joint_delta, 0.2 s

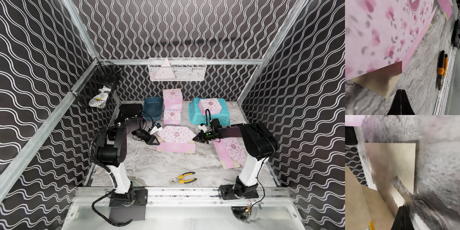R joints 11 111 51 -5 -49 31, 333 -109 19, 12 80 -59, -9 -59 -81, 0. L joints -7 111 70 -59 46 46, 291 152 66, -20 -70 -69, -66 -42 62, 2. Camera -60 72 799, 63 -3 -78, -5 -100 0

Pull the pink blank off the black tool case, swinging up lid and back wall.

R504503486507494496500 L501389372678500507498
